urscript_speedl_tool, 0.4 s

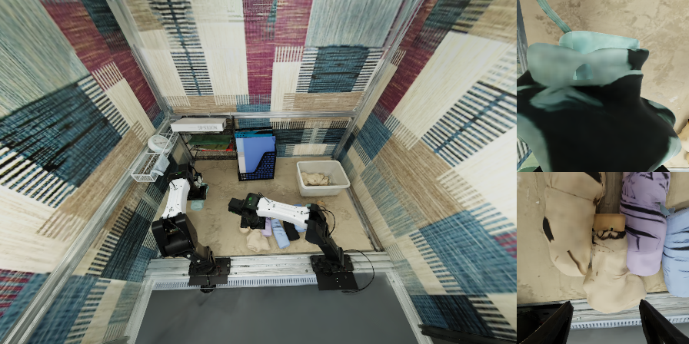R -31 775 270, 1 100 0, 100 -1 -7, 70. L -329 734 413, -1 98 19, 100 0 3, 46. Camera 889, -1 78 63, 100 1 0

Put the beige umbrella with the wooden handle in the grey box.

speedl(in_tool([-0.004, -0.003, 0.002, 0.00, -0.01, -0.01]), a=5) # right
rq_move(56) # right
speedl(in_tool([0.000, 0.000, 0.000, 0.00, 0.00, 0.00]), a=5) # left
rq_move(161) # left
